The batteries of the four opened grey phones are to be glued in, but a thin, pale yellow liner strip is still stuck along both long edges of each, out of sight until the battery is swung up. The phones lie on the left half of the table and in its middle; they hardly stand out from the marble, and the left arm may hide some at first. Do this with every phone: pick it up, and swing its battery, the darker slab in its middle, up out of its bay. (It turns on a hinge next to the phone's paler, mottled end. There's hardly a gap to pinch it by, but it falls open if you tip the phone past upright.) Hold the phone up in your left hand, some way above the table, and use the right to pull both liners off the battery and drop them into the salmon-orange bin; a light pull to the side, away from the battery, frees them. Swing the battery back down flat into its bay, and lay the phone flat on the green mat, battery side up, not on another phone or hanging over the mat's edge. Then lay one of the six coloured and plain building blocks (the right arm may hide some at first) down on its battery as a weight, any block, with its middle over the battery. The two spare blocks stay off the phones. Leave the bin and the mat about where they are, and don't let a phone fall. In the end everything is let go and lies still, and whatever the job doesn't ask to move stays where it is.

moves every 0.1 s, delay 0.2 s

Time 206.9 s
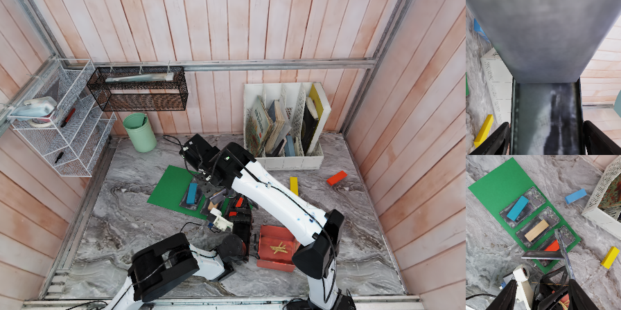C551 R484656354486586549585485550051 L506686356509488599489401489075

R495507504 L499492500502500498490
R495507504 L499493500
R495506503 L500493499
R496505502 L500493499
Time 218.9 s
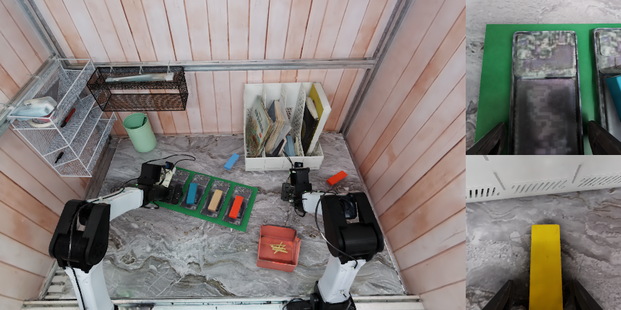C551 R556721383508578562599499489056 L432721383517583553595500470084

hold
R500500500500500500460
R500500500500501500460
R501500500500501500477
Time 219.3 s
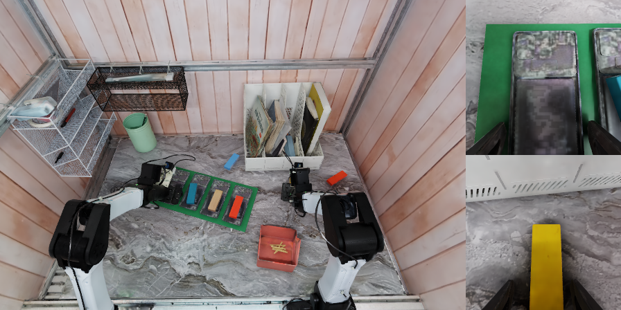C551 R556721383507578562599500489038 L432721383517583553595500470084

R500500500500500500486
R500500500500500500486
R500500500500500500486
R499492498 L500491500
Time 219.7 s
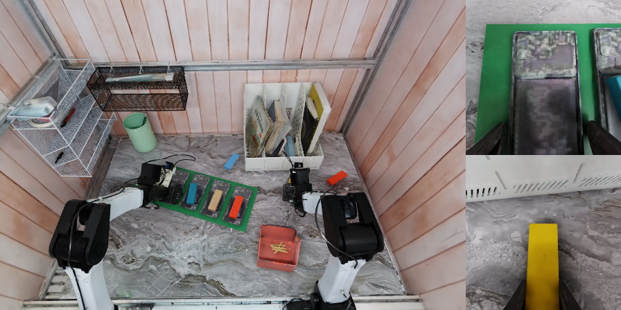C551 R556721383507578562599500489029 L432721383517583553595500470084

R498483495500498500490 L500482500
R492463490500496500490 L497461496
R487443485500493500490 L494443491501499500500
R465441487501489500490 L479440470501496500505
R445450490502486500490 L466445452502492500505
R423471491500483500490 L453463433500489500500
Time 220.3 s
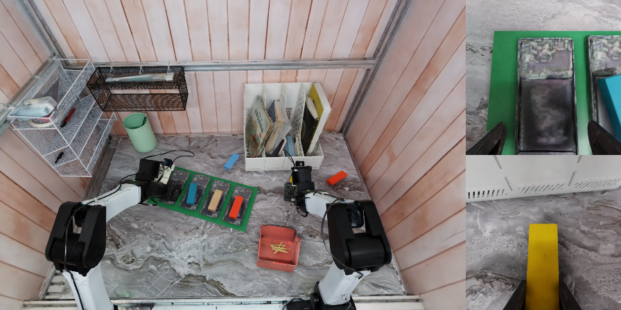C551 R554710380505578563600500492029 L431710382516583553596500471086

R417486488498484499490 L449481422497488501500
R418488491499486499490 L450487421496488500500
R419489496500488499490 L452486423497489500500
R420490497500489500490 L455491427498491500500
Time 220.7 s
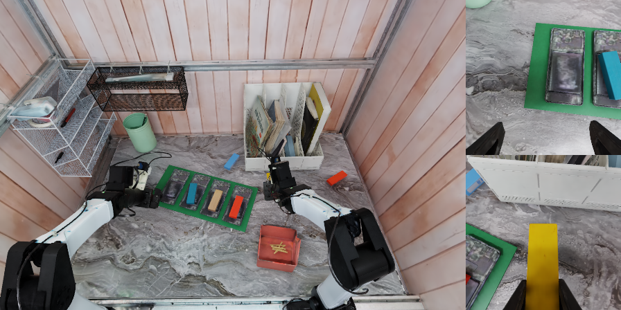C551 R526704377490578562599500516029 L414699362509582557599500484088

R421489497501489500490 L459500428498493500500
R420488497501489500490 L469514436497496499500
R419488497502489500490 L478521445496499498500
R418489498501488499490 L490519462497502498500
